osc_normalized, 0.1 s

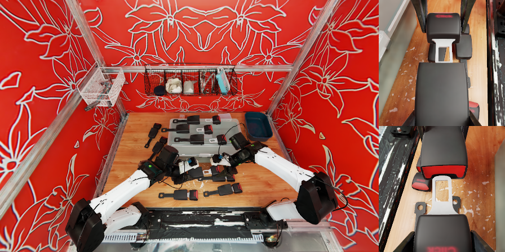R 198 -72 150, -14 70 -70, 99 17 -3, 53. L 178 58 157, 13 -75 -65, -98 -18 1, 48. Camera -129 66 887, 65 0 -76, 0 -100 0

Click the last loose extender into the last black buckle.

[-0.001, 0.009, 0.001, 0.000, 0.000, 0.000, 0.76, 0.000, 0.000, 0.000, 0.000, 0.000, 0.000, 0.91]
